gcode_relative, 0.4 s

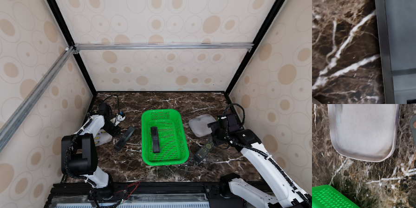R 253 -255 191, 58 4 -81, -77 -29 -57, 72. L 322 306 81, 23 -16 -96, -59 -81 -1, 47. Camera -129 65 881, 65 -1 -76, -1 -100 1

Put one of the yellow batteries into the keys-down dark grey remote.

T1 G91 G1 X0.0 Y0.0 Z0.0 A0.0 B0.0 C0.0 S72.0
T2 G91 G1 X14.4 Y48.4 Z4.9 A2.2 B1.4 C-15.5 S21.6
